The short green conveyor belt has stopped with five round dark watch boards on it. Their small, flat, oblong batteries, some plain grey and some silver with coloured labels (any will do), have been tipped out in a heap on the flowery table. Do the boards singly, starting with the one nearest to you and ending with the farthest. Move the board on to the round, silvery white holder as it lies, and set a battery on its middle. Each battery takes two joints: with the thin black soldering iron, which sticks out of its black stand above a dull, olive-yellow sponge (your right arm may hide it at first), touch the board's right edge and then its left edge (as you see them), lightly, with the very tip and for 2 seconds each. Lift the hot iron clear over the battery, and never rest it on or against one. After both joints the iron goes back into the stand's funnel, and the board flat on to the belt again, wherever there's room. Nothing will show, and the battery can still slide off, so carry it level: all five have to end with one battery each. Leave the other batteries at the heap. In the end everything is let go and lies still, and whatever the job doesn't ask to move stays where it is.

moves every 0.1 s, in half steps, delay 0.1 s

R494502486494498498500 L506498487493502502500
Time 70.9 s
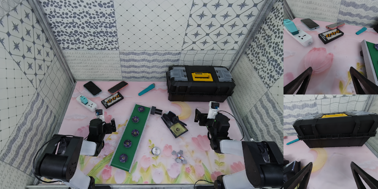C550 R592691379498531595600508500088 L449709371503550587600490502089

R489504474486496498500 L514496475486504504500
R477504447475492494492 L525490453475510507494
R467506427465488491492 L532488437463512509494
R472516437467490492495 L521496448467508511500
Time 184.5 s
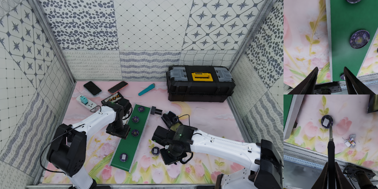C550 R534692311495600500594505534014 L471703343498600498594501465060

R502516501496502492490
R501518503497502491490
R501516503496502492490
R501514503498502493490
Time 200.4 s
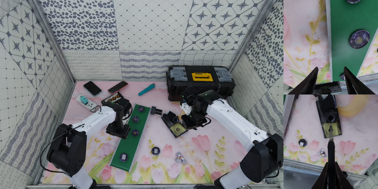C550 R561681347497600504595502530014 L471703343498600498594501465060

R499502502
hold
hold
hold
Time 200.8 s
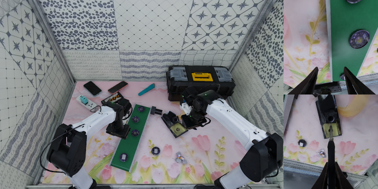C550 R561682348497600504595502530014 L471703343498600498594501465060

R499504504
R498508508
R498508508
R497508510
R496508511
R497508510
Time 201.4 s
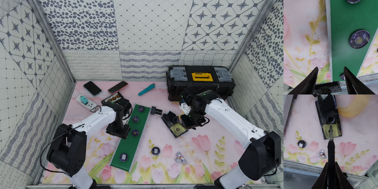C550 R561683349497600504595501530014 L471703343498600498594501465060

R496508511
R496508513
R497506510
R496508511
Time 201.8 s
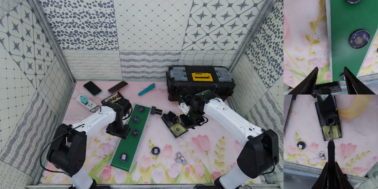C550 R560685350497600504595501530014 L471703343498600498594501465060

R496508511
R497506510
R496508511
R496510511
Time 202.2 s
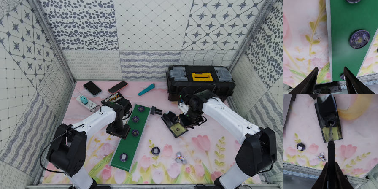C550 R560686352497600504595501530014 L471703343498600498594501465060

R496506511
R498504508
R499500504
R499498504
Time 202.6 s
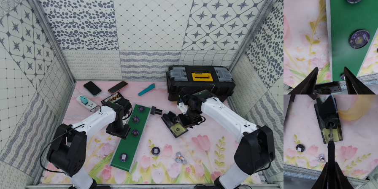C550 R559687353497600504595501530014 L471703343498600498594501465060

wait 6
R498500506
R496504511
R497504510
R496504513
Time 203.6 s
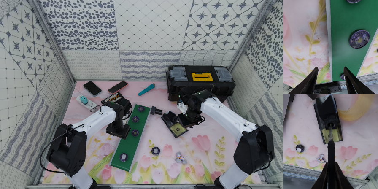C550 R559688353498600503595501530014 L471703343498600498594501465060

R495502515506500502490
R496502513
R493504515
R493508515
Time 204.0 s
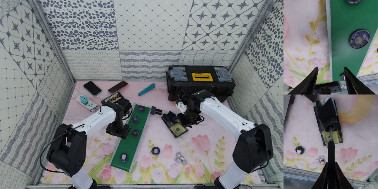C550 R559689355497600505595501530014 L471703343498600498594501465060

R494506511
R496506511
R496504513
R496504513
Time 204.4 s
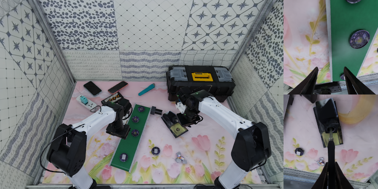C550 R558691356497600504595501530014 L471703343498600498594501465060

R493506515
R493506517
R493506515
R495506517
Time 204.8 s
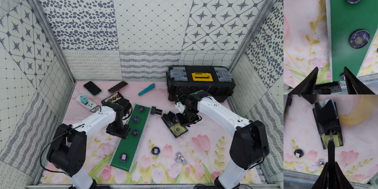C550 R558693357497600504595501530014 L471703343498600498594501465060

R495506517
R495506515502498501490
R495506515
R495506515
